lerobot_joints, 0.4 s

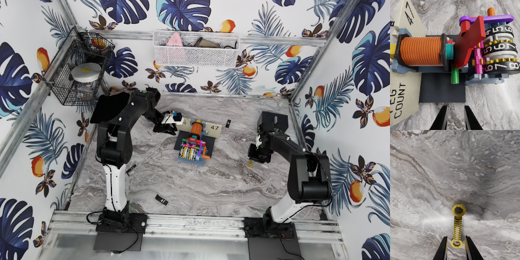R joints 2 96 56 -41 -6 16, 310 -273 38, 15 12 -98, -23 -96 -15, 21. L joints -11 123 107 -74 41 90, 387 116 139, -12 -64 -76, -98 20 -1, 19. Camera -144 17 936, 56 0 -83, 3 -100 2
{"right_j1.pos": 2.4, "right_j2.pos": 95.6, "right_j3.pos": 55.7, "right_j4.pos": -40.8, "right_j5.pos": -6.1, "right_j6.pos": 16.4, "right_grip.pos": 22, "left_j1.pos": -11.3, "left_j2.pos": 122.6, "left_j3.pos": 106.7, "left_j4.pos": -73.6, "left_j5.pos": 41.0, "left_j6.pos": 90.3, "left_grip.pos": 20}

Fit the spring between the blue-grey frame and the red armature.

{"right_j1.pos": 3.8, "right_j2.pos": 93.6, "right_j3.pos": 50.0, "right_j4.pos": -31.6, "right_j5.pos": -3.6, "right_j6.pos": 17.7, "right_grip.pos": 24, "left_j1.pos": -11.3, "left_j2.pos": 122.6, "left_j3.pos": 106.7, "left_j4.pos": -73.6, "left_j5.pos": 41.0, "left_j6.pos": 90.3, "left_grip.pos": 20}
